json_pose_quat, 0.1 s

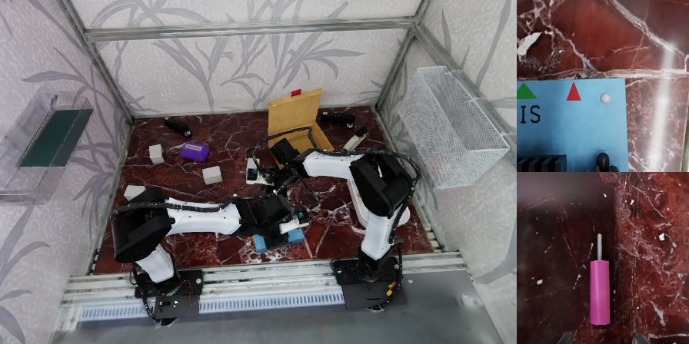R 277 -3 50, 3 58 -82, 100 -5 0, 34. L 113 -58 56, 10 -51 -86, -99 -17 -1, 7. Camera -199 32 872, 57 -2 -82, -6 -100 -2
{"right": {"position": [0.277, -0.003, 0.050], "rotation": [0.209, -0.691, -0.656, -0.220], "gripper": 0.034}, "left": {"position": [0.113, -0.058, 0.056], "rotation": [0.169, 0.735, -0.623, 0.208], "gripper": 0.007}}

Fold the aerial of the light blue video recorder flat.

{"right": {"rotation": [0.210, -0.691, -0.656, -0.220], "gripper": 0.033}, "left": {"position": [0.112, -0.055, 0.054], "rotation": [0.162, 0.736, -0.626, 0.198], "gripper": 0.006}}
